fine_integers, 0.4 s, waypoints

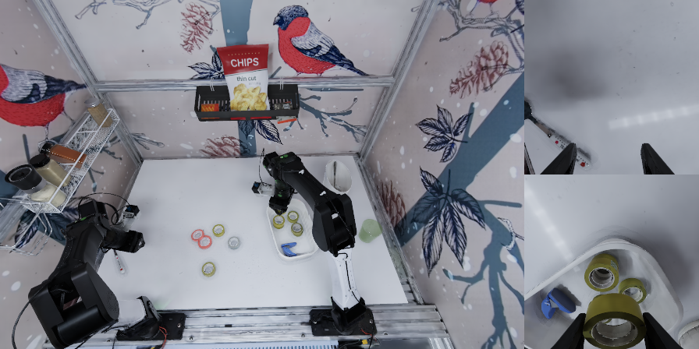R 370 -128 109, -3 -2 -100, 92 -39 -2, 48. L 245 405 94, 28 -6 -96, -20 -98 1, 56. Camera -115 -51 886, 64 -1 -77, -2 -100 -1
36951,-12829,10904,-26199,-17315,532,4779,24454,40493,9414,30585,-3021,4434,5561

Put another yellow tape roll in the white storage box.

38611,-17806,5660,-25769,-18097,-263,3378,24516,40539,9460,30557,-3225,4379,5607
